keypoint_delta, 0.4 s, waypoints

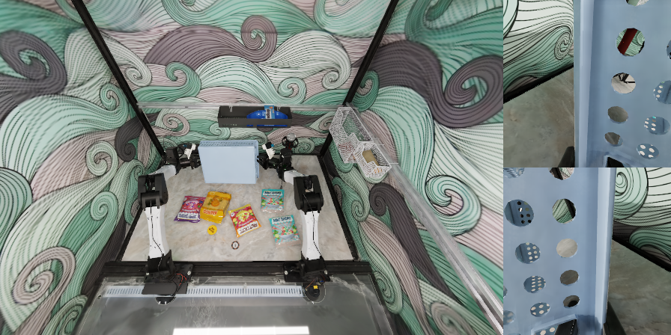R 37 721 680, -89 9 44, 44 31 84, 16. L -276 758 697, 92 12 36, 38 -39 -84, 18. Camera 894, 1 77 64, 100 -1 0

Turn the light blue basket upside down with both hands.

R490501512508514516502528492 L507473508494509516497519495
